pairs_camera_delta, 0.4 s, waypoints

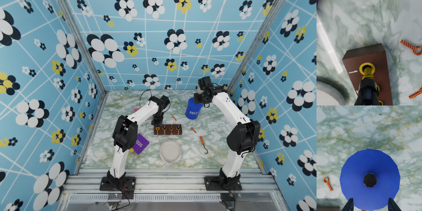R 276 -37 892, 1 12 99, 100 -1 -1, 41. L -2 133 904, 2 60 80, 22 -78 58, 11. Camera 884, -1 -62 -78

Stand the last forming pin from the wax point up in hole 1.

R: position x=+0 y=+0 z=+0 grip=+1 | L: position x=+0 y=+9 z=+9 rotation rx=-0.6 ry=-0.1 rz=+0.1 grip=-11
